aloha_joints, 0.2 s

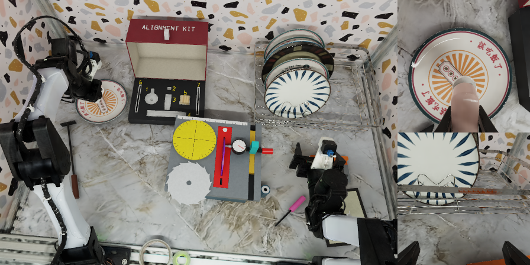R joints 3 88 10 61 8 -1, 351 -310 88, 96 -9 -26, -8 -100 5, 93. L joints 12 125 106 -55 8 21, 483 393 86, 32 -8 -94, -17 -99 2, 27. Camera -7 22 887, 43 2 -90, 8 -100 1
[0.215, 2.188, 1.855, -0.955, 0.133, 0.367, 0.29, 0.055, 1.535, 0.177, 1.067, 0.137, -0.021, 1.00]

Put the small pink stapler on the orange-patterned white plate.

[0.266, 2.256, 1.843, -0.820, 0.108, 0.365, 0.00, 0.055, 1.535, 0.177, 1.067, 0.137, -0.021, 1.00]
